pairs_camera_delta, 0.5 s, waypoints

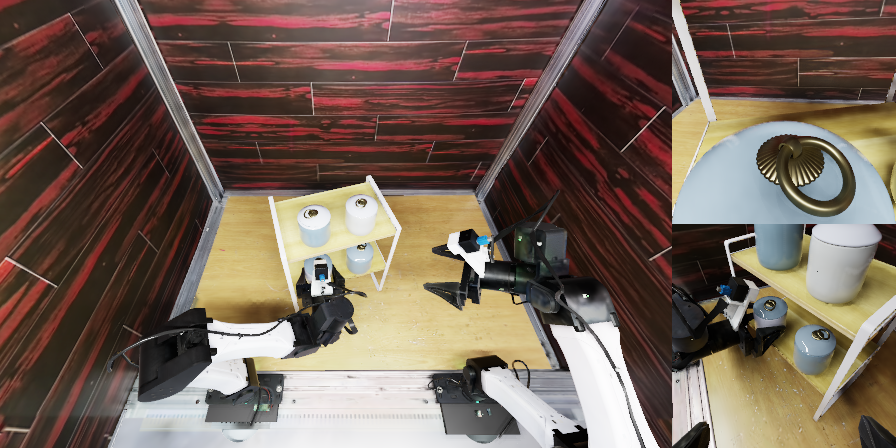R 208 93 581, -83 -3 55, 40 -72 57, 86. L -49 128 758, -15 -70 70, 99 -8 12, 74. Camera 876, 0 -62 -78

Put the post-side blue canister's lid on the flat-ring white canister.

R: position x=-1 y=+2 z=+3 rotation rx=-0.6 ry=+0.0 rz=-0.6 grip=+1 | L: position x=-6 y=-10 z=+16 rotation rx=+1.1 ry=-2.2 rz=-4.0 grip=-16
